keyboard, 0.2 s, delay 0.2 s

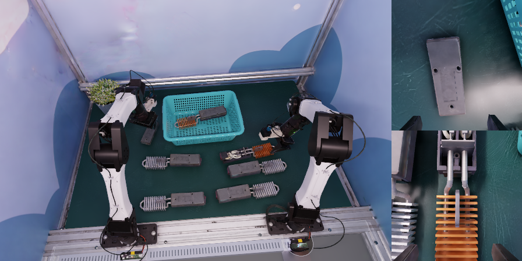R 295 874 530, -50 86 -12, -25 -1 97, 74. L -245 846 624, 6 99 16, 94 -1 -35, 66. Camera 936, -2 82 57, 100 3 0

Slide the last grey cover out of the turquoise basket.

L> d1 f8 w2
